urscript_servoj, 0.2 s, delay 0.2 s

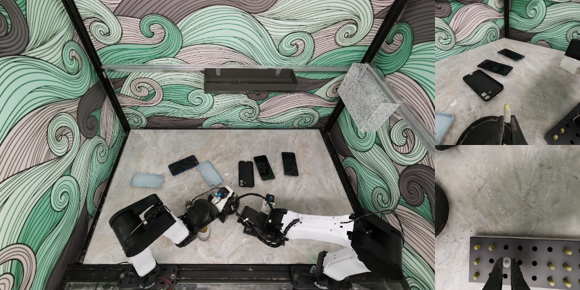R joints 62 85 42 -37 25 77, 182 -111 51, 45 -6 -89, -27 -96 -7, 10. L joints -49 98 19 67 0 0, 257 2 117, 64 -74 -21, -76 -65 -1, 10. Camera -135 62 908, 64 0 -77, 0 -100 0
servoj([1.0880, 1.4894, 0.7289, -0.6460, 0.4327, 1.3477]) # right
rq_move(229) # right
servoj([-0.8556, 1.7120, 0.3236, 1.1677, -0.0020, 0.0055]) # left
rq_move(229) # left

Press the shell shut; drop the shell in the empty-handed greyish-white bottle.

servoj([1.0299, 1.2437, 0.7187, -0.6189, 0.2962, 0.9377]) # right
rq_move(238) # right
rq_move(236) # left
